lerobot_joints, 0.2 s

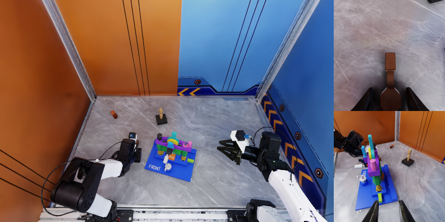R joints -6 54 30 -10 -65 -31, 246 -180 203, 45 86 -24, 88 -47 -1, 26. L joints -15 86 23 17 -7 -7, 323 234 16, 70 -6 -71, -10 -99 -1, 50. Camera -135 49 872, 66 1 -75, 1 -100 -1
{"right_j1.pos": -6.3, "right_j2.pos": 54.3, "right_j3.pos": 29.7, "right_j4.pos": -10.1, "right_j5.pos": -65.1, "right_j6.pos": -30.5, "right_grip.pos": 29, "left_j1.pos": -15.0, "left_j2.pos": 86.1, "left_j3.pos": 22.7, "left_j4.pos": 16.9, "left_j5.pos": -7.4, "left_j6.pos": -6.8, "left_grip.pos": 55}

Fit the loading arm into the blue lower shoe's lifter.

{"right_j1.pos": -6.3, "right_j2.pos": 54.3, "right_j3.pos": 29.7, "right_j4.pos": -10.1, "right_j5.pos": -65.1, "right_j6.pos": -30.5, "right_grip.pos": 29, "left_j1.pos": -15.0, "left_j2.pos": 86.0, "left_j3.pos": 23.4, "left_j4.pos": 16.3, "left_j5.pos": -7.4, "left_j6.pos": -6.8, "left_grip.pos": 55}
